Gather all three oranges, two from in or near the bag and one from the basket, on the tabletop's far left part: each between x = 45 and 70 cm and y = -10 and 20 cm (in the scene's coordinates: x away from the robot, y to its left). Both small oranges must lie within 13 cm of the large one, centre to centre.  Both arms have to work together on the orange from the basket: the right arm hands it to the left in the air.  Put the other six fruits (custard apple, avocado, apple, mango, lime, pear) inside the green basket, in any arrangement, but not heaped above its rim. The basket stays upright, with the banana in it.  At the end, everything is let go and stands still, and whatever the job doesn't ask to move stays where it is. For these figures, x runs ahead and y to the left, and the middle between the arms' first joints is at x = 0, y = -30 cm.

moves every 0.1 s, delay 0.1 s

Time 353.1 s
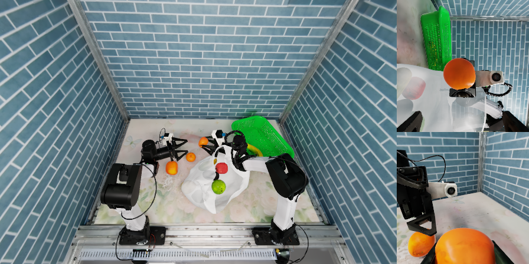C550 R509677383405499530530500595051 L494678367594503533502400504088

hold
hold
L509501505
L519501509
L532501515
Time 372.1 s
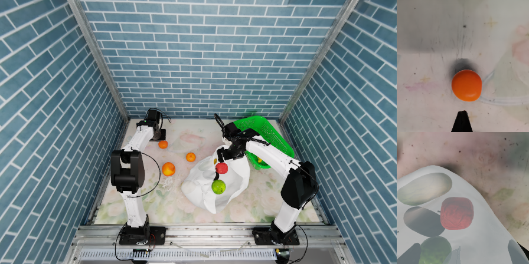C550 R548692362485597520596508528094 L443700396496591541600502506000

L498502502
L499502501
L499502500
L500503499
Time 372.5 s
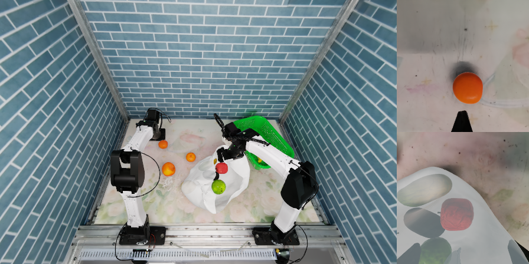C550 R548692362486597521596508528094 L442700397495590542600502506000

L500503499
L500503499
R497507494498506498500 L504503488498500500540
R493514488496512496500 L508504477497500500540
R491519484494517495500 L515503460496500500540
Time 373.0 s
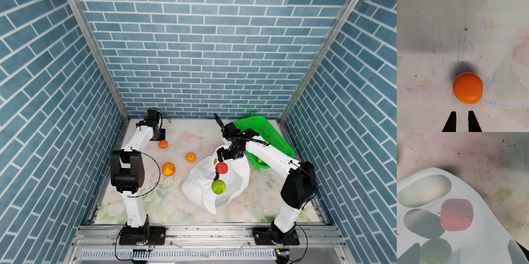C550 R547692362487597522596507526094 L442701396495591541600502507027

R494525482492519493500 L519493450497500500540
R501523487492515494500 L526484443500500500540
R506518492494511494500 L528483438500499500528
R507511495496506496500 L527490434498498500512
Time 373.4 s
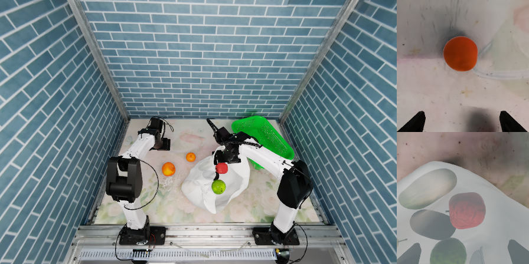C550 R543696357492598520599506512094 L447703379495593535600503506085

R507510496496504496500 L525494433496497500500
R506510495496502496500 L521498437495497500500
R506510495496501496500 L518499440494496500500
R505509496497500497500 L513499450495496501500
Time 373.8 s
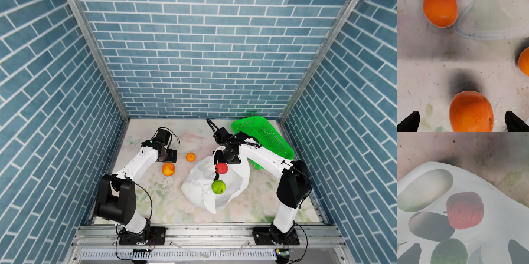C550 R543696357494598520600505508094 L456702360496594533600502505093

R504507497497500498500 L510500457495496501500
R503504498 L504501470496497501500
R501502499 L499501480496497502500
L497500488497498502500
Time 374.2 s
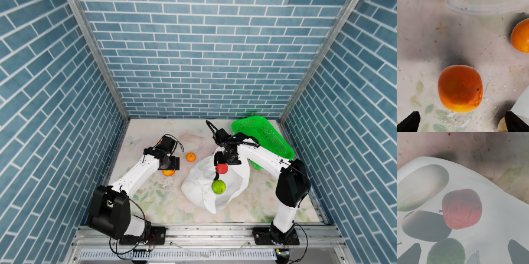C550 R544698356496598517600503508094 L460701350496595531600501507093

L497500490498499502500
L498500490
L498499491
L499499491
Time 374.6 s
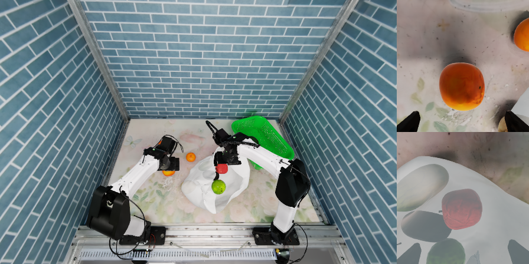C550 R544698356496598517600502508094 L460702350495595530600502509093

L499499494
L499500496
L499501498
hold
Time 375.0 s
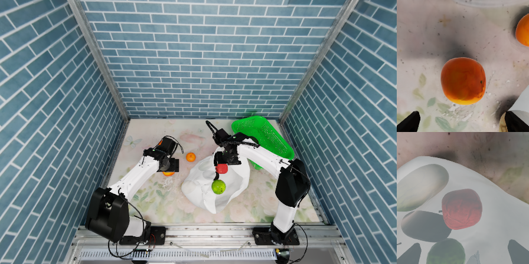C550 R544698356496598517600502508094 L459701347494596529600503508093

hold
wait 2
R498512502501502500500 L507504504500490500500
R497524505501504500500 L514509507501479500500
R498539507501505500500 L511512508501470500500
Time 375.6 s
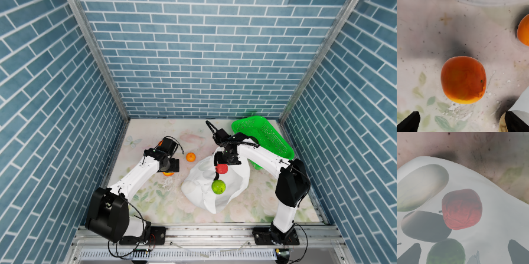C550 R544698356496598517600503508094 L460701347494596529599504510093

R497548510501505500500 L503512511501465499500
R497543512502504501500 L494514515503472499500
R496535513504503502500 L492518517504481499500
R496519512505502502500 L491528518503490500500
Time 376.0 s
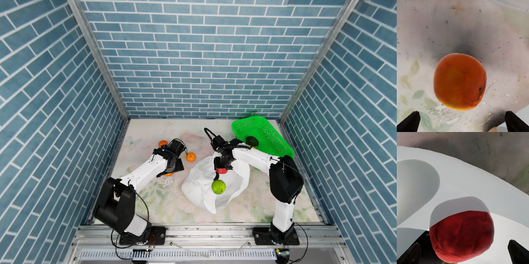C550 R544713356499599514600501505094 L463707347486596525593504537093

R497508510504502502500 L490537517501494500500
R498502508503502501500 L490536516501497501500
R500502506502502501500 L493530516
R501502505 L497517515
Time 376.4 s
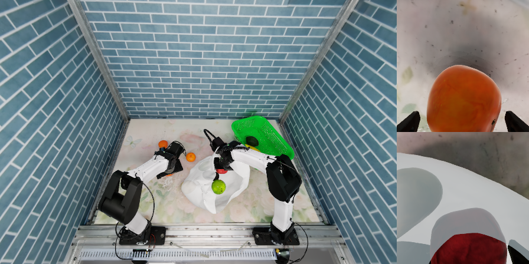C550 R543716358497599516600502505094 L461716349484596524590505543093

R501501504 L498510512
R501502503 L498506509
R501502501 L497506505
R502502500 L496506503
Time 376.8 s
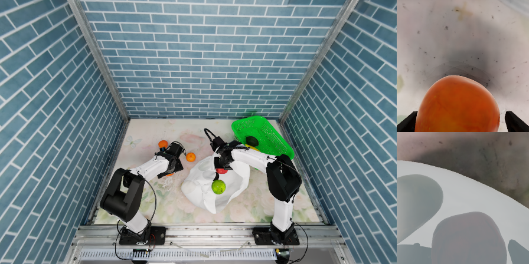C550 R543716359496598518600503504094 L462718352485595527590502543093

R502502499 L495507503
R502501499 L496506502
L497504501
hold
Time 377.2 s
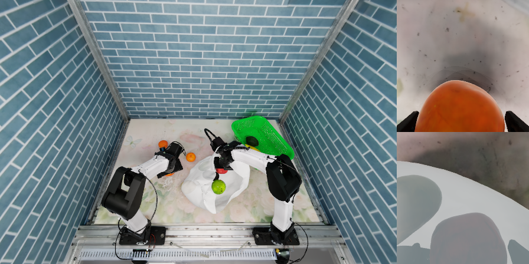C550 R543717359496598518600503503094 L461720352484595526590503543093

hold
hold
hold
hold
R500501500500500499460 L500501500499499500460
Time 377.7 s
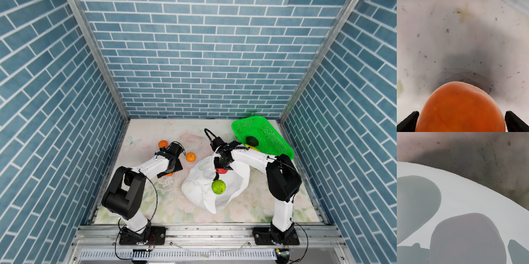C550 R543717359497598518600503503094 L460720353484595527590504543093

R500501500500500499460 L500503500499499500460
R500501500500500500460 L501502500499499500460
R499499499500500500460 L501500499500499499460
R499499500500500500460 L501501500500500499460
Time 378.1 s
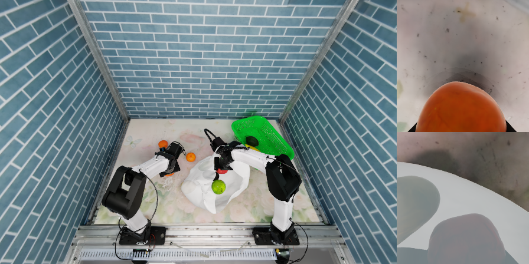C550 R543717359497598518600502503057 L460720353483595526590504543065

R499500500500500500460 L501501500500500499460
R502486502 L498488504
R505472503 L496475508
R507449506501498501490 L490459523501501500490
R509429510503496502490 L487447537503503500490
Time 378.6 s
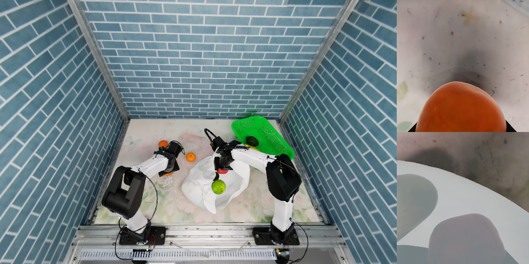C550 R544715359498599516600501502057 L459718354483595525590505544065

R519415511505493502490 L480450553504505500490
R528407509507490502490 L475463559503507501490
R549421506506488501490 L472482563501509502490
R565439505505486501490 L473490566502511502490
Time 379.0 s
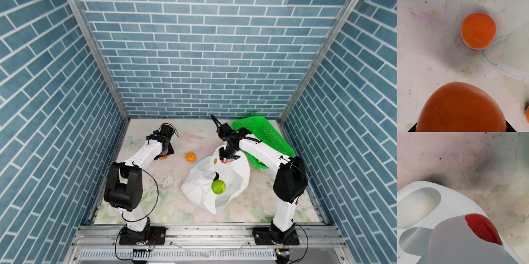C550 R550694365496598521600503505057 L450704373481593532590503544065

R577465504504485500490 L475495571504512501490
R578481506505483501490 L476497575506512500490
R574498505505480502490 L479504574507511500490
R568506510507479503490 L481511572508511500490
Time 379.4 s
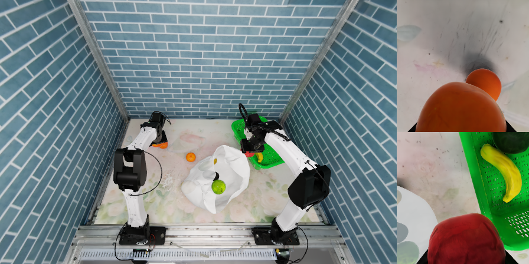C550 R578685368497597523599501510057 L438706395480592534592506539065

R563513515510478504490 L488519557507510500490
R560517518513478504490 L493522546508509499490
R549525519514479504490 L500518531507507498490
R541530521514480503490 L504512526508505498490
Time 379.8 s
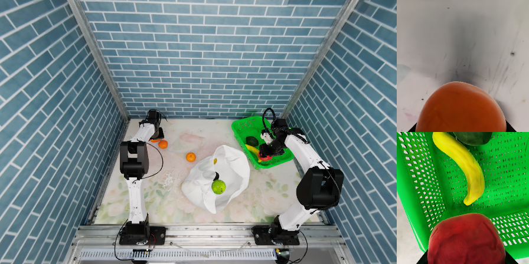C550 R604694369493597522598503520057 L431717409481592535594507533065

R524531521513483503490 L506500522508504498490
R512533521511486503490 L506494519508503497490
R501528518509489502490 L506495514506502497490
R498523515508492502490 L506495512505502497490
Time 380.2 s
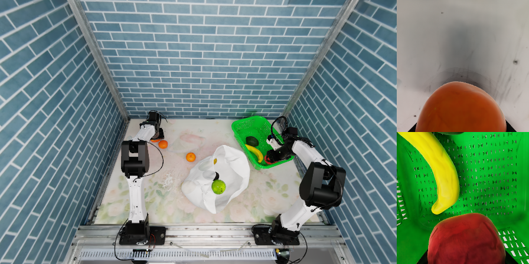C550 R614707371489596526596503529057 L431720412481590539595506531065

R497511512507494502490 L506495511505502497490
R497503509506496502490 L506495510504502497490
R497500506504497503490 L505496508504502498490
R496499505503497503490 L504496506503501499490
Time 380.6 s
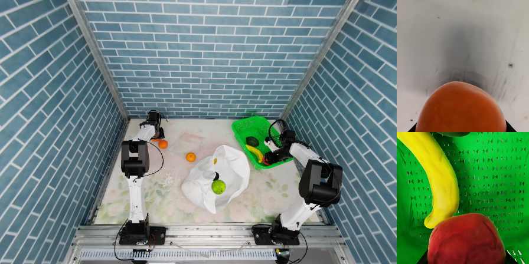C550 R615712374489595530594501533057 L431720413483590541595504530065

R496498504503497503490 L503496505
R496498504502497503490 L501497503
R496498504502497503490 L501498501
R497498503502498502490 L501497501
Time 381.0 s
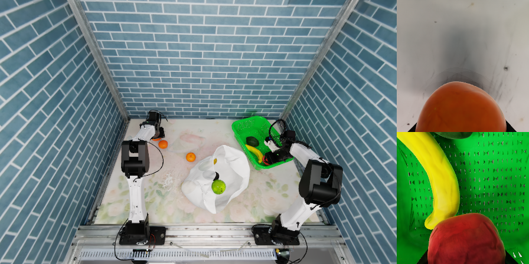C550 R614712374487594530594502534057 L432720415484589542595503530065

R498498503 L501498501
R499498503 L501498501
R500498501 L500498501
L500498501
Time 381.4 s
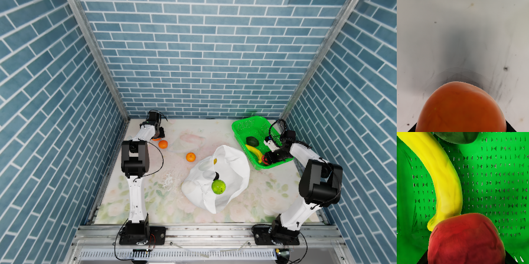C550 R613712375485594531593503536057 L432720415484589543596503530065

hold
hold
hold
hold
R500499500500500500524
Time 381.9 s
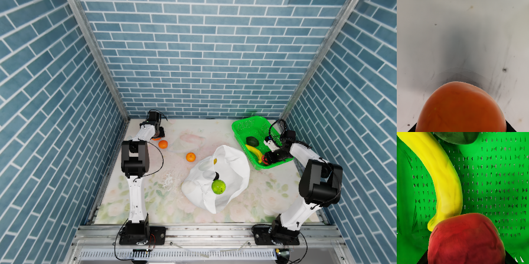C550 R613712375485594531593503536057 L432719415484589543596503530065

R500498500500500500524
R500498500500500500521
R500497500
R500482498
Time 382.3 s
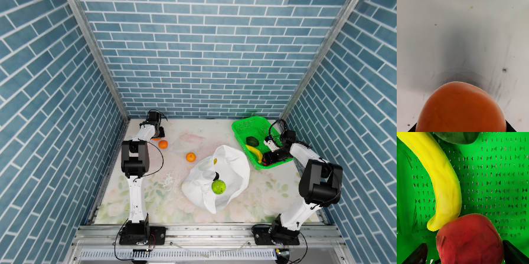C550 R613712375485594531593503536080 L432719415484589543595503530065

R500468496
R491448490501498499500
R482431486502495499500
R459436475501488499500
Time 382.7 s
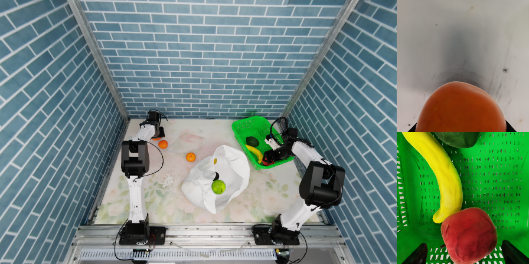C550 R613704374485594531593503536080 L432719415484589543595503530065

R439450467499481500500
R423476461496476500514
R420491460495475500514
R420504461495476500508
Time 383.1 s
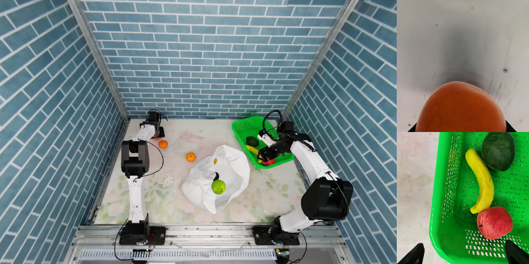C550 R594688368479593532584501554090 L432719415484589543595503530065

R422510461496477499500
R423511464497478499500
R425509468499479499500
R425507473501480499500
